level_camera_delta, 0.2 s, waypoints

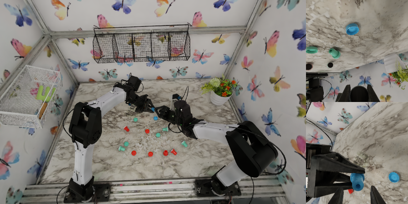R 25 663 464, -65 40 64, 63 76 16, 38. L -14 687 489, 70 71 -2, 27 -24 93, 25. Camera 808, -1 78 62, 100 1 0

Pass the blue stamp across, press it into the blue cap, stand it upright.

R497502502500500500499 L499502501500500500475
